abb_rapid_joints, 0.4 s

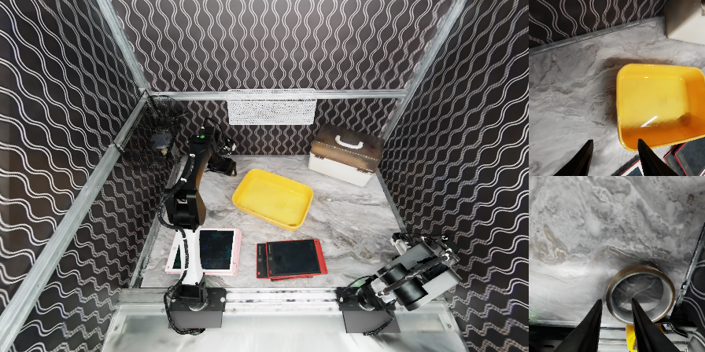R joints -64 73 34 -47 -9 -68, 106 -461 30, 16 1 -99, 9 -100 1, 40. L joints -4 126 128 -77 18 18, 474 220 181, 21 -32 -92, -44 -88 20, 60. Camera -133 59 897, 63 0 -77, 0 -100 -1
T_ROB_R: MoveAbsJ [-63.9,72.9,34.2,-47.2,-9.5,-68.4], vmax, fine, tool0;
T_ROB_R: g_MoveTo 39.8;
T_ROB_L: MoveAbsJ [-4.4,126.4,128.3,-77.1,18.1,18.3], vmax, fine, tool0;
T_ROB_L: g_MoveTo 59.7;

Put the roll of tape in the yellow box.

T_ROB_R: MoveAbsJ [-63.5,72.5,33.6,-47.0,-9.9,-67.8], vmax, fine, tool0;
T_ROB_R: g_MoveTo 39.9;
T_ROB_L: g_MoveTo 59.9;
